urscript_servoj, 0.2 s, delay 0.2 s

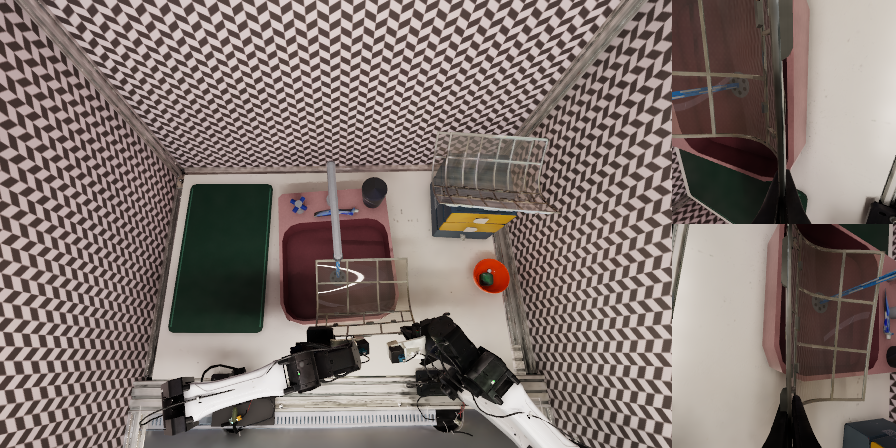R joints 41 41 49 -60 -8 -59, 139 -150 206, 36 52 -77, 88 9 47, 0. L joints -77 78 70 -67 -23 16, 132 55 185, 43 -14 -89, -90 -5 -43, 1. Camera 89 27 1150, 35 0 -94, -1 -100 0
servoj([0.7241, 0.7085, 0.8625, -1.0404, -0.1477, -1.0302]) # right
rq_move(254) # right
servoj([-1.3416, 1.3556, 1.2154, -1.1674, -0.4088, 0.2788]) # left
rq_move(254) # left

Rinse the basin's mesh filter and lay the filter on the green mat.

servoj([0.2862, 0.6243, 0.8417, -1.2001, -0.3996, -1.3847]) # right
rq_move(255) # right
servoj([-1.3660, 1.5242, 1.3435, -1.1292, -0.4041, 0.2717]) # left
rq_move(255) # left
